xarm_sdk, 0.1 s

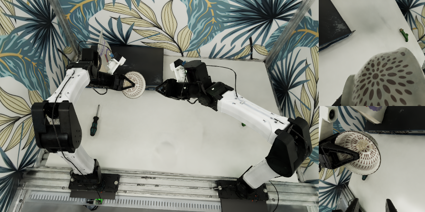R 321 52 242, 33 79 -52, 32 -61 -72, 32. L 372 190 200, 26 -79 -55, -52 -60 61, 56. Camera -131 46 869, 52 1 -86, 5 -100 2
right.set_servo_cartesian([320.7, 51.6, 241.8, -126.1, -27.2, -4.2])
right.set_gripper_position(290)
left.set_servo_cartesian([372.4, 189.8, 199.6, 132.4, -34.7, -9.1])
left.set_gripper_position(513)

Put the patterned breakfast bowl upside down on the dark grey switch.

right.set_servo_cartesian([313.7, 44.6, 213.9, -130.2, -24.2, -1.5])
right.set_gripper_position(293)
left.set_servo_cartesian([431.2, 189.3, 190.7, 162.8, -43.1, -35.3])
left.set_gripper_position(352)
